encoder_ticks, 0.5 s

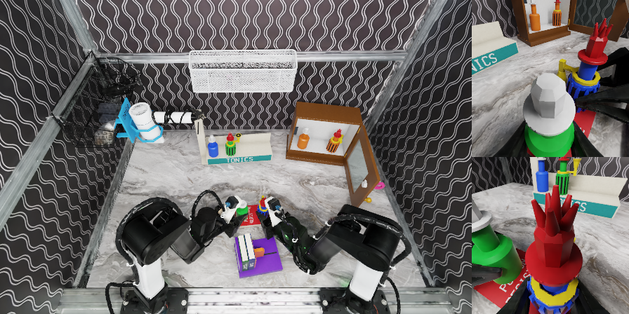R joints 50 105 18 67 19 7, 284 -45 58, 81 49 -32, 51 -86 0, 44. L joints -39 104 17 69 10 3, 282 39 63, 62 -72 -31, -76 -65 0, 44. Camera -122 51 888, 62 1 -78, 0 -100 -1
2620,3238,2253,2808,2263,2123,44,1599,3235,2246,2837,2166,2083,44

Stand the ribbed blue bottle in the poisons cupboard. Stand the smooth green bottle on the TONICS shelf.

2559,3092,2274,2645,2245,2119,33,1600,3134,2322,2660,2105,2063,33
